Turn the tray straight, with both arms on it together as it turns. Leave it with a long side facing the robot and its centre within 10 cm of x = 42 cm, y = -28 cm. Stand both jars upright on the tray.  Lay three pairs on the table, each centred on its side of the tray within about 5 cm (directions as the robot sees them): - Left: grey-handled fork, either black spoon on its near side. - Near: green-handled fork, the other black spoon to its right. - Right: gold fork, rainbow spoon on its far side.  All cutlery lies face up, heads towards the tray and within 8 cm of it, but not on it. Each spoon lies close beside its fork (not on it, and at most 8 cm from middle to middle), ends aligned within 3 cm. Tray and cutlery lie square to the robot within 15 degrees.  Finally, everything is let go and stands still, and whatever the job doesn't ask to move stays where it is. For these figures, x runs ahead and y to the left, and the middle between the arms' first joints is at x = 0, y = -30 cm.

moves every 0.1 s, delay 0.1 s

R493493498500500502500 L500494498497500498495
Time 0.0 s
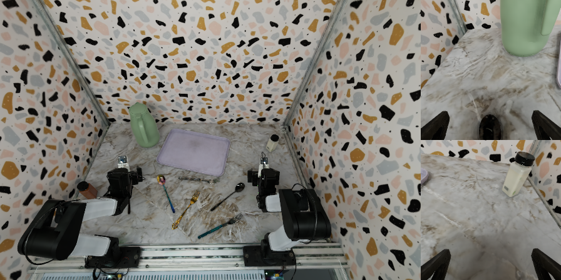C550 R569706374519545587598483488094 L404700370471540587596515525095

R486487496500501503500 L500489495494500495495
R467485487495503508493 L502492487479499489484
R452488480489505513493 L503499480465499484486
R439499469479509516488 L502520466445498480476
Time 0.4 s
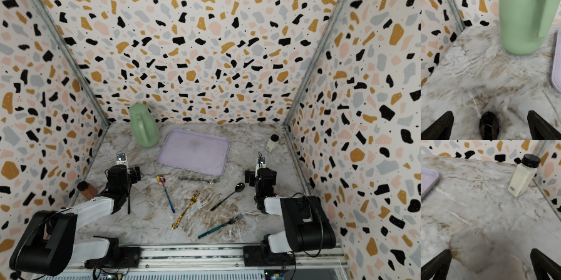C550 R561703372515547587599486490090 L405695370474547584597512523082

R437512460471514517492 L502543449430498477483
R438523450465518515489 L505552437424498476477
R443527445462521512493 L507547430425497476486
R447524443462523510489 L509530435440497480488
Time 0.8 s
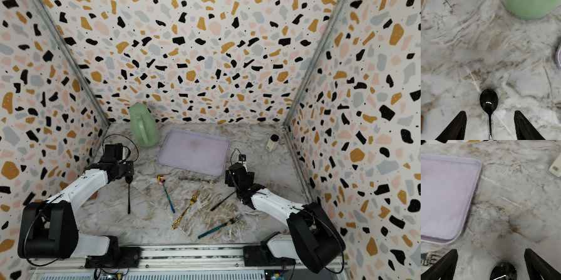C550 R533701364505567574600502492075 L404699367485587547598505521052

R448517444464523509492 L510516443455497485495
R447510444466524508488 L509507456471498490500
R443507445466523509492 L506502470483499494500
R441507444466523507489 L503499480490499496500
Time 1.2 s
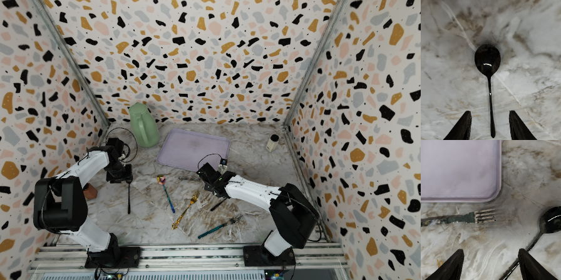C550 R509704352504588547597509476061 L405705356497600508598502522045

R440506444466522506493 L501498487494498498500
R444504446467520504490 L500498491495498498500
R449503449468519503494 L499498493496499499500
R467502458474516500495 L499498495497499499500
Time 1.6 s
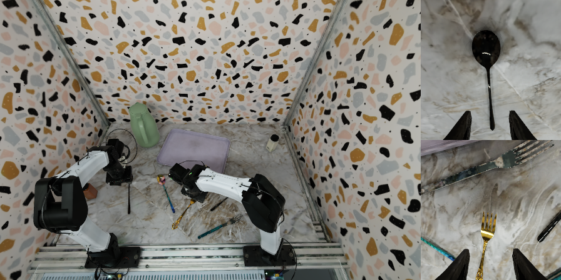C550 R484705340499598520591510459048 L406705353499600503598501522045

R481502466479513498500 L500499497
R498502475486509496500 L500500498
R505501483491506495500
R508501488494503495500
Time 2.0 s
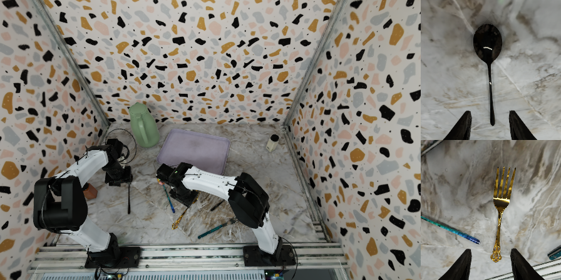C550 R475705333496600504585505448045 L406704352499600501597500523045

R507501491496502496500
R505501493497501496500
R505501494498501496500
R504501495498501496500
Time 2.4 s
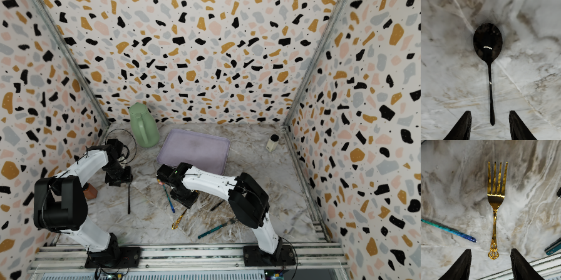C550 R476705331498600501585503447045 L406704352499600501597500523045

R503501497
R503501499
R502500500
hold
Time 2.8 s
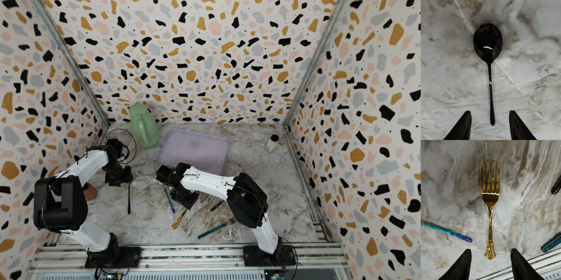C550 R477705330500600499584499446045 L406704352499600501597500523045

hold
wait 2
R499513502 L500513500501499500500
R499526503 L500527500
R499540504501500501500 L500540497500498500500
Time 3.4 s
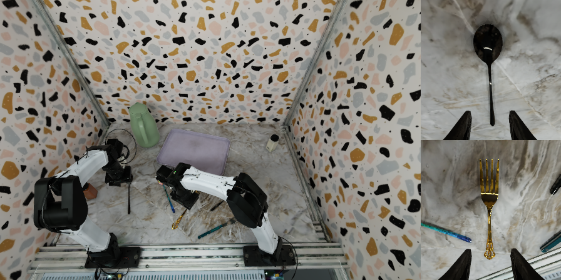C550 R477706330501600499584499446045 L406705352499600502597500523045

R501549503 L500546496
R499540504 L500536500
R495528505502500504500 L500526503503499500500
R494514506502500504500 L500514504504499500500
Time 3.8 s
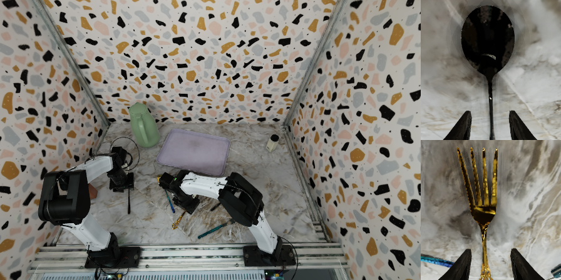C550 R478719329503600498584497446045 L406717351499600499597501524045

R496507504502500503500 L500508501
R498505502 L500505498
R501505501 L501505496
R502505501 L501505495
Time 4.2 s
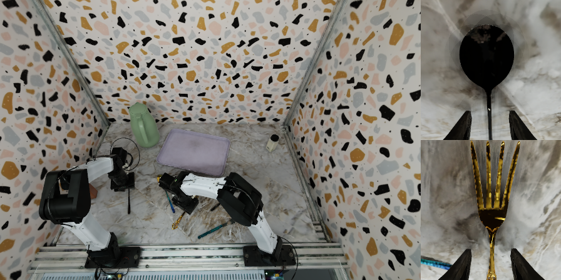C550 R476720330500600500584500446045 L405719353499600503597500525045

R502506501 L501505494
R502505500 L501504494
R502504500 L501502496
R501502501500500500460 L501501498499500500460
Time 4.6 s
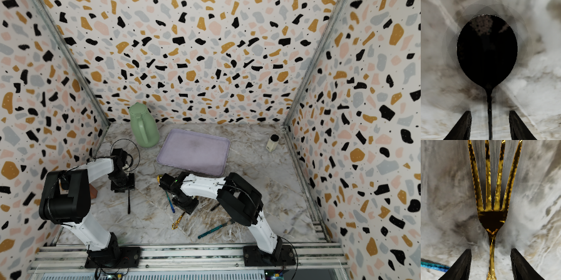C550 R476721330499600500584500446045 L405720352499600502597500525045

R501501501500500500460 L500500500500500500460
R501501500500500500476 L500500500500500500477
R502501500500500499494
R502501500499500499495
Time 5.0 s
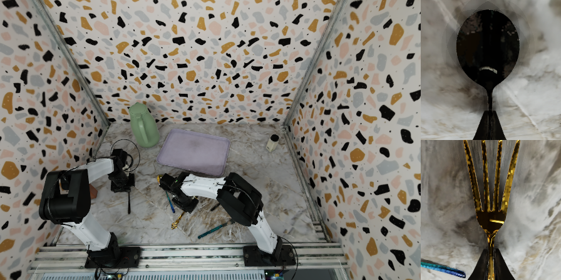C550 R476721331499600500584501446006 L405720352499600502597500525004

R502501500499500499495
R502501500
R502501500
R502501499
R502501499
R502501499
R502501499
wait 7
R499486500501499502495 L500487501501500501497
R498471501502499503495 L500474503503500501497
R501456503502497504495 L500458504503504501497
R500442507504495506495 L500445509504507501497
R509438519505484508495 L500454517502521501497
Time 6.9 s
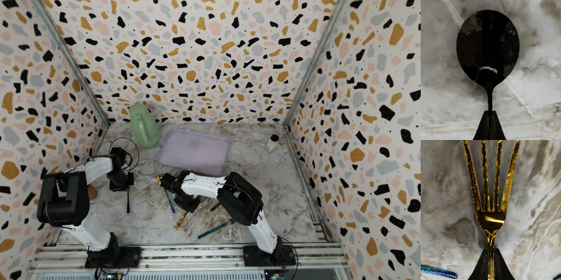C550 R480719330504600497584495447006 L405715352499600503597500525004

R521441528506474508495 L500470518497535501497
R541456541506459506495 L500486523495551502497
R554470548506447504495 L499495529494562502497
R562481551506438503495 L499497534497569502497
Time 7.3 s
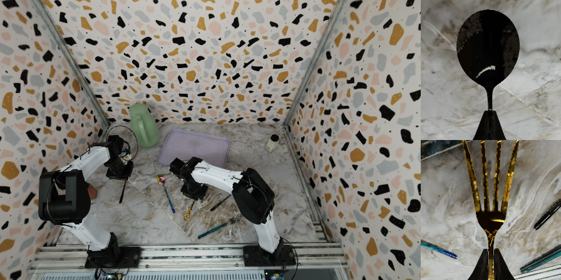C550 R489708339501600498594498466006 L405706360500600504600501495004

R563485551506432502495 L498494538499573502497
R560488552506429503495 L499493539500575502497
R559491553505427504495 L499493540499576502497
R560490554505426504495 L499498538499574503497
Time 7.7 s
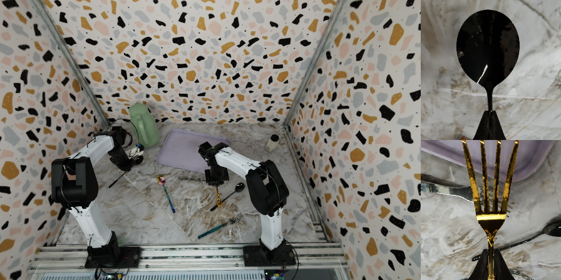C550 R513708355503600495598498520006 L403705372500600503576502435004

R561489557506425503495 L499503535498572503497
R561488560506424503495 L499517524498560502497
R561487563507423503495 L500527518498548502497
R559492560507426503495 L501532509498532501497
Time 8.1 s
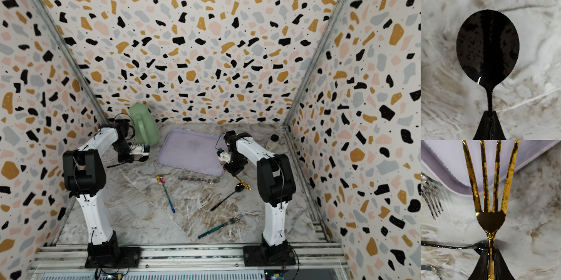C550 R536709369502600494569503572006 L402709383500600503524503403004

R556498556507430502495 L501532508500520501497
R540510542506443501495 L501523505501512500497
R524519531506456501495 L501516503501507500497
R506520521506470501495 L501508504501505500497
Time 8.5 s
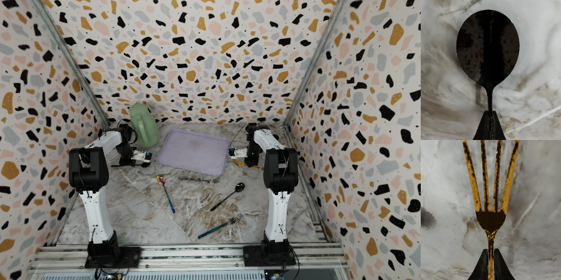C550 R556714383502600494520505598006 L401717384500600501505501400004

R496518520508481502495 L502505503501504500497
R494509517509490502495 L502504501500503500497
R495503515509494501495 L502504499499503500497
R495498514508497501495 L502504499
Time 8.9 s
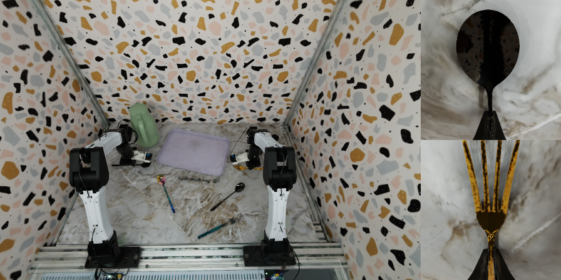C550 R558721384502600494501506600006 L401718385500600503503503400004

R495498512508498501495 L502503499
R495498512507498501495 L502503499
R495498512507499501495 L501502499
R495498512507499501495
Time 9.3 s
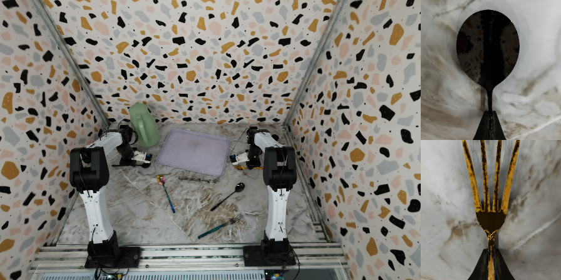C550 R558721384502600494500506600006 L401719385500600502502502400004

R495498512507499501495
R495498511507499501495
R495498511507499501495
R495498511506499501495
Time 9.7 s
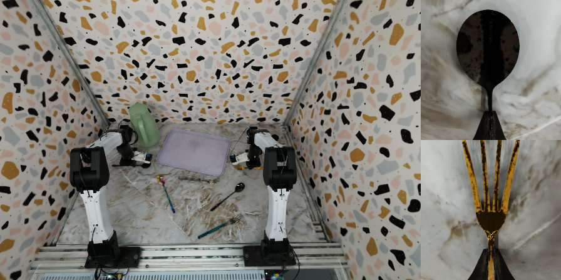C550 R558721384502600495499505600006 L401719385500600502501502400004

R495498511506499501495
R495498511506499501495
R495498511506499501495
R495498511506499501495
R495491511506499501495
R495485511506499501495
R495485511506499501495
R495485511506499501495
R495489512506499501495
R495492512506499501495
R496494511506500501495
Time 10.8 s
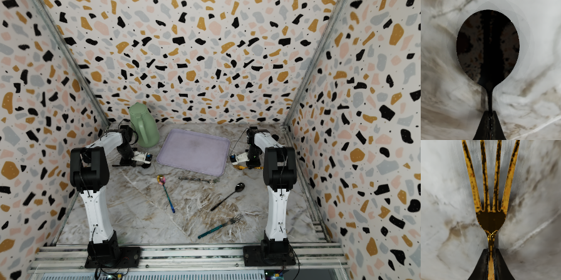C550 R557721385502600496499504600006 L401719385500600502501502400004

R497497508504500501495
R497496505503500501495
R497496503
R497496501
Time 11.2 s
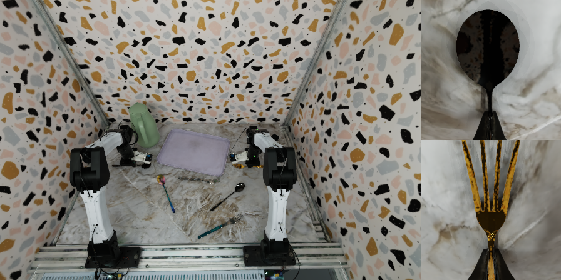C550 R557721387502600500499500600006 L401719385500600502501502400004

R497496501
R497496500
R498496500
R498497500
R498497500
R498497500
R498497500
R499497500
R499497500
R499497500
R499497500
R499497500
R499497500
R500498500
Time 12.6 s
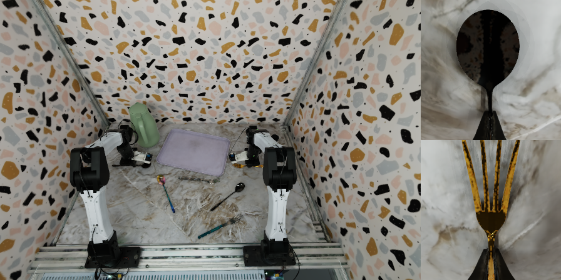C550 R556721387501600500499500600006 L401719385500600502501502400004

R500498500
hold
hold
hold
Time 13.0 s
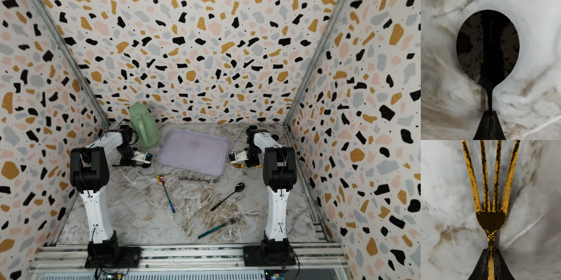C550 R556721387500600500499500600006 L401719385500600502501502400004

hold
hold
R501484502502500499517 L500484502502500500518
R501469504504500499517 L500468504504500500518
R499455500505500499514 L505455501505500500515
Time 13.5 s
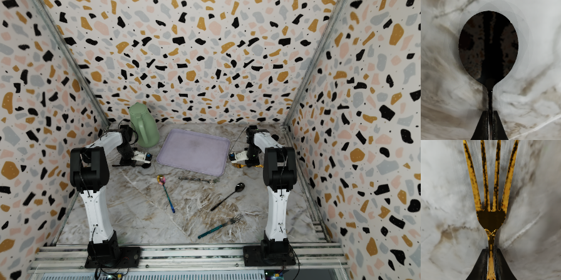C550 R556719387500600501499499600015 L401718385500600502501502400014

R497448497504499499500 L510446497504500500500
R488458479503497498500 L529449490505501500500
R480470464501495497500 L546457485505501499500
R469489442499493495507 L566474477504501498509
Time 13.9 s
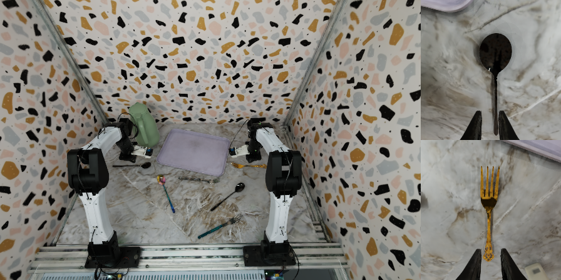C550 R553704385500600508496492600022 L406707386500600506499506400021

R462500433499492494507 L577487472503501498509
R460508431500492494508 L582495472503499498510
R460509436502493494505 L582496477505498498506
R460509439503494494507 L580500480506496498508
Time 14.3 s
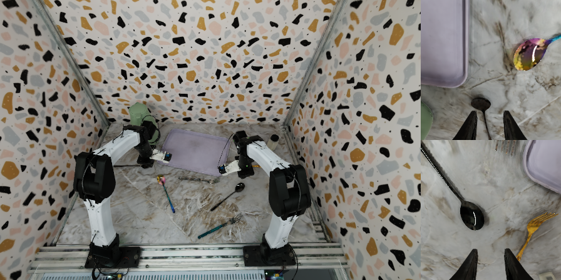C550 R539702360504600505482496598031 L433704377501600506490506401033

R459508440503495494505 L578504480505495499506
R459508438503495494507 L578503480505495499508
R460508437502496494500 L578502482505495499506
R462510435501497492506 L574501486506495498507
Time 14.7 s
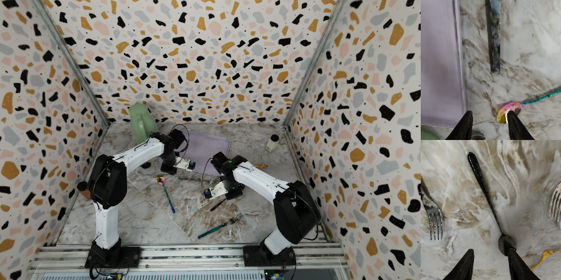C550 R524704337508599508467495594040 L461705368502600509486509401043

R463511433500498491500 L569499488506495498505
R468510436500499490506 L548498492505494499500
R472508441500501490500 L532498497503494499500
R482508459500504491500 L512500500502494500500
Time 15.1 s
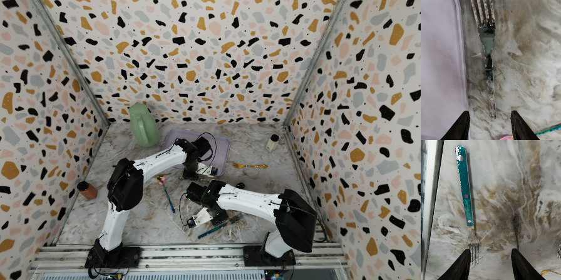C550 R509705313511599509455497589047 L485705362504599514485514402048

R486504475501505493500 L500500503501495501500
R493502491501506496500 L497500503501496501500
R498502499501505497500 L497500504501497500500
R500503502501504497500 L498500505501497500500
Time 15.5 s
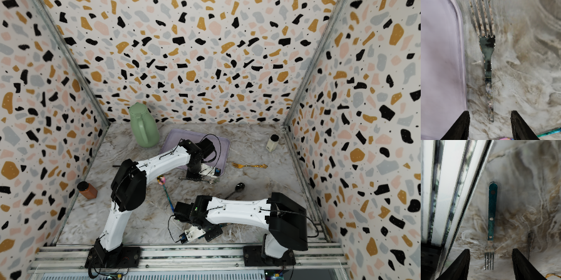C550 R505706304515598509455498589048 L486705362503599514487515402048

R500503503501502496500 L498500505501497500500
R500503503501502496500 L499500504
R500503503501501497500 L499500503
R499502502 L499499502
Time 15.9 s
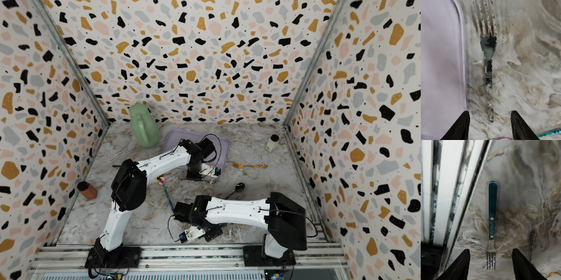C550 R505706304517598509457499590048 L487705362503599514489515402048

R499501502
R499500502
hold
hold
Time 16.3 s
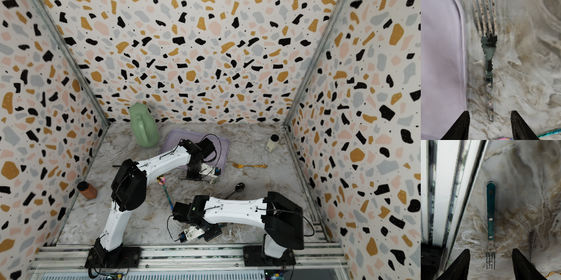C550 R504707304518598510458499591048 L486705362502599515489515402048

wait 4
R503512501 L501512502
R505525502 L502524504
R508537504 L502537505
R509544505499500499500 L501546505
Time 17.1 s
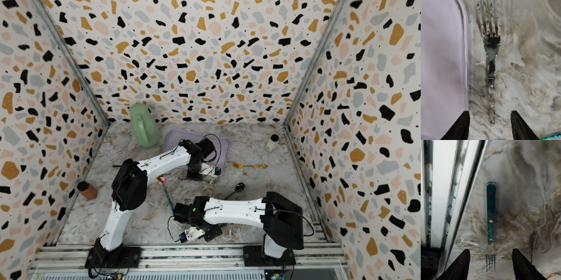C550 R506710304519598510458499591048 L487707363503599515490515402048

R504535506 L501539504
R499526506501499503500 L502528504
R496514504501498504500 L502514503
R497509503501498503500 L501508502
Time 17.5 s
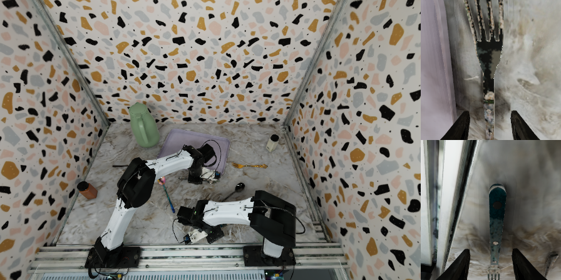C550 R508719305521597509459501591048 L487718365501599514490514401048

R499506502 L499507500
R502506501 L498508498
R503506501 L497508497
R504506500 L497508497
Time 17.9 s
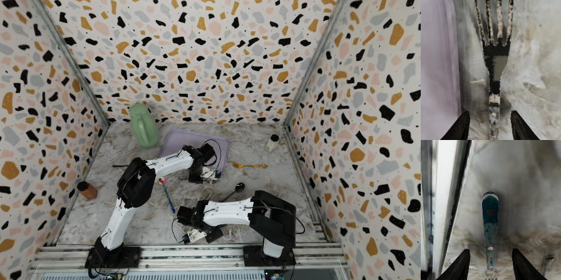C550 R507720305519598510458499591048 L488718366503599515491516402048

R503504501 L498507497
R502502501 L499504498
R500501501500500500460 L500502499500500500460
R500501500500500500460 L500501499500500500460
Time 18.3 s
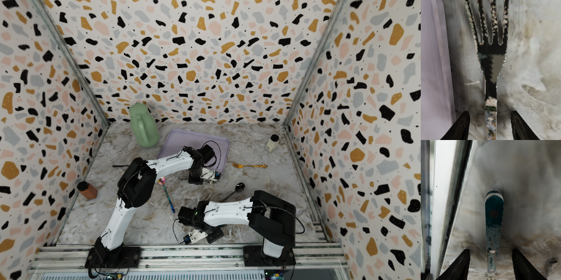C550 R508721305519598510457499590039 L487720365502599515490515402039

R500501500500501500470 L500500499500500500470
R501501500500501500489 L500499500500500500489
R501501500499501500490 L500499500500500500489
R501501500499501500490 L500499499500500500489
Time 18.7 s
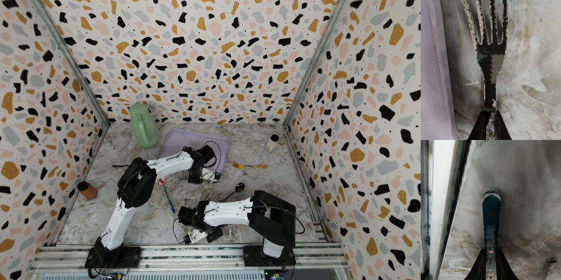C550 R507721306519598510457499590010 L487720365502599515490515402012

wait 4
R500491500500500501490 L501483501501500498490
R499481500501500502490 L503466502503500497490
R497466501501498502490 L499452503503500497490
R495452501500496503490 L496437506504500496490
R482449506500486504490 L481435512505499495490
R474454509499476503490 L464442517505499496490
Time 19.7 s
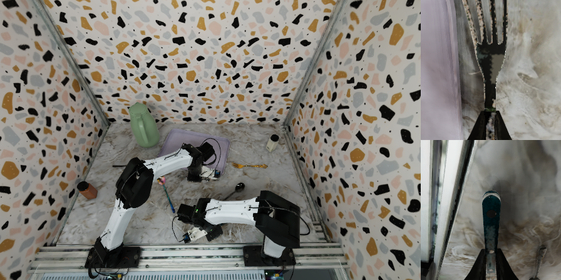C550 R506714306517598510456498590010 L486713365502599515490515402012

R464472512499461499490 L441461522503498498490
R456486516499450497490 L427478523502498500490
R449495518500442495490 L421490524
R444494521501438497490 L423491526501501499490
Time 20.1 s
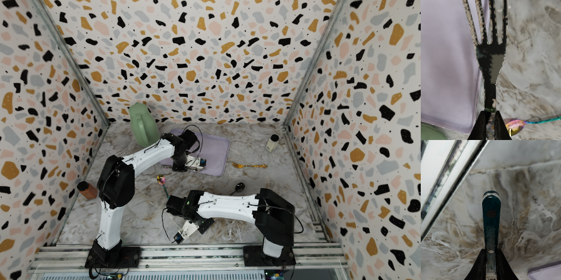C550 R494707311511598514428498569010 L466704372501599516496516401012

R443497520503440500490 L428493529502502498490
R445502519504443501490 L429497529502503498490
R459515514504456500490 L429497528502503498490
R468524510504466500490 L429496528501504498490
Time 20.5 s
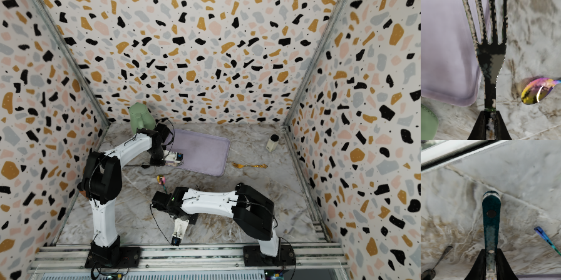C550 R479710317505598518402500522010 L438706381498599513501513401012

R478524506503479501490 L429495529502504498490
R484521504503487503490 L429495532502504498490
R490514501502493502490 L434500531502504498490
R493508500502496502490 L439505529501504498490
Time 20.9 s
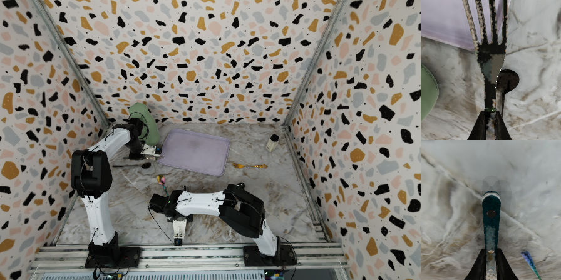C550 R474719319501598520400501501010 L411707390497599515504515401012

R493501500502497502490 L457516522500504498490
R495499499 L472524517500504497490
R496498498 L490526512500504497490
R497498498 L500523513502504497490
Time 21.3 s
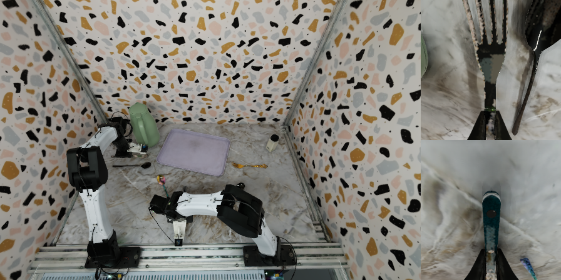C550 R473721320500598521400500500010 L394714395497599512504513401012

R497498497 L504513513504503497490
R497498497 L505507510504502497490
R497498497 L506504506502502498490
R498498498 L506502504501502498490
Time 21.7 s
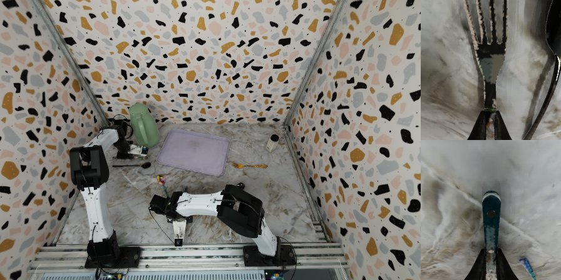C550 R473721320500598521400500499010 L394718397498599514502514401012

R498498498 L505502503
R499498500 L505502503
R499498502 L505501503
R500498502 L505501503
